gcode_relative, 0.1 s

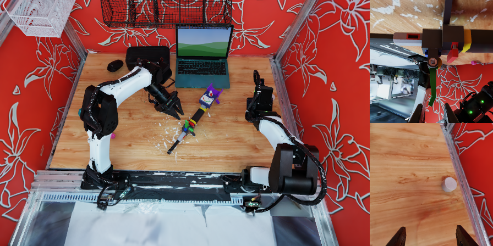R 351 -371 115, 71 -34 -62, -18 -93 31, 56. L 252 -7 150, -46 -65 -61, 83 -56 -3, 26. Camera -154 -33 869, 46 0 -89, 2 -100 1

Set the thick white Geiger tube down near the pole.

T1 G91 G1 X6.7 Y-11.2 Z-5.8 A1.7 B0.3 C-1.8 S56.1
T2 G91 G1 X0.0 Y0.0 Z0.0 A0.0 B0.0 C0.0 S25.8
